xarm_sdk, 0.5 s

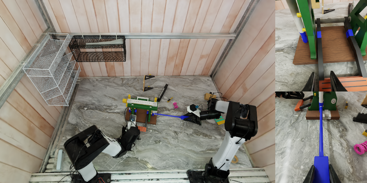R 338 -251 42, 15 85 -51, 98 -18 -1, 24. L 299 85 36, 87 -18 -46, -22 -98 -2, 27. Camera -123 71 887, 63 -2 -78, -2 -100 0
right.set_servo_cartesian([338.4, -251.4, 42.4, -179.3, -59.6, 79.2])
right.set_gripper_position(215)
left.set_servo_cartesian([299.4, 85.5, 36.1, -177.8, -62.4, -14.4])
left.set_gripper_position(241)

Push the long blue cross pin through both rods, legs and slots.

right.set_servo_cartesian([338.3, -251.3, 42.4, -179.0, -59.6, 78.9])
right.set_gripper_position(0)
left.set_servo_cartesian([303.5, 87.4, 43.6, -180.5, -64.6, -10.4])
left.set_gripper_position(242)
